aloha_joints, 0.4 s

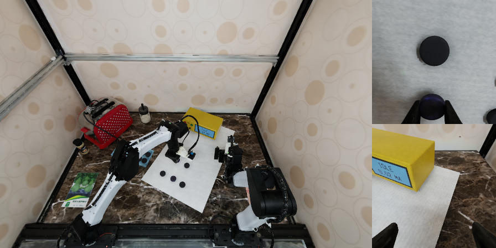R joints 2 90 23 42 6 0, 389 -310 88, 90 -8 -42, -7 -100 4, 94. L joints -40 146 131 -74 9 72, 357 -36 29, -10 -12 -99, -92 38 4, 28. Camera -115 -70 845, 67 -2 -74, -1 -100 2
[-0.696, 2.553, 2.287, -1.299, 0.159, 1.251, 0.30, 0.039, 1.570, 0.402, 0.733, 0.113, 0.000, 1.00]

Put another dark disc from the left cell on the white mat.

[-0.690, 2.564, 2.260, -1.226, 0.173, 1.217, 0.47, 0.039, 1.570, 0.402, 0.733, 0.113, 0.000, 1.00]
